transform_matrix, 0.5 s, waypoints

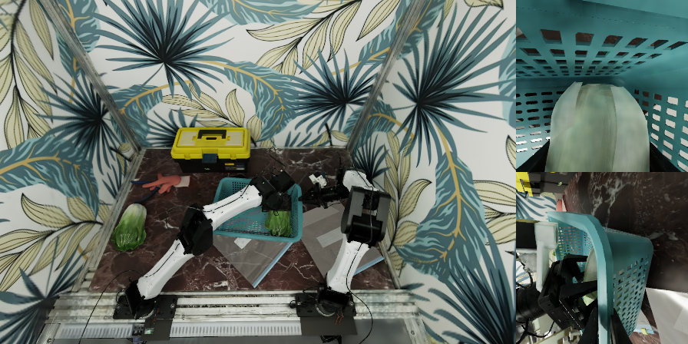R 355 -256 112, 9 86 -51, -7 -50 -86, 13. L 352 -170 56, 25 -30 -92, -11 -95 28, 74. Camera -109 -63 883, 62 -2 -79, -1 -100 1
right matrix: 0.994 -0.069 0.091 0.355 -0.113 -0.504 0.856 -0.256 -0.013 -0.861 -0.509 0.112; gripper: 0.013
left matrix: 0.962 -0.115 0.247 0.352 -0.036 -0.952 -0.305 -0.170 0.270 0.284 -0.920 0.056; gripper: 0.074

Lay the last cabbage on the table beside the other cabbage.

right matrix: 0.994 -0.067 0.089 0.355 -0.111 -0.508 0.854 -0.256 -0.012 -0.859 -0.512 0.112; gripper: 0.006
left matrix: 0.939 -0.133 0.317 0.356 0.002 -0.920 -0.393 -0.123 0.344 0.370 -0.863 0.187; gripper: 0.068
